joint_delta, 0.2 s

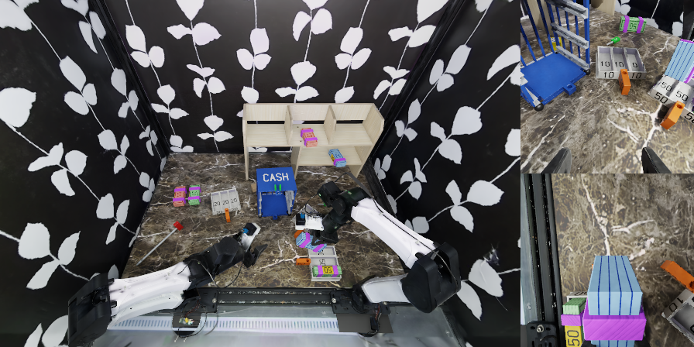R joints 27 79 64 -74 -24 -57, 174 -142 139, -17 38 -91, 97 -8 -21, 26. L joints -60 47 15 8 -8 -9, 171 57 128, 57 -71 -41, -74 -66 10, 56. Camera -134 55 883, 64 0 -77, 1 -100 1

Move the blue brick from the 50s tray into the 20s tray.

R482502517501364536484 L536356525307612469501
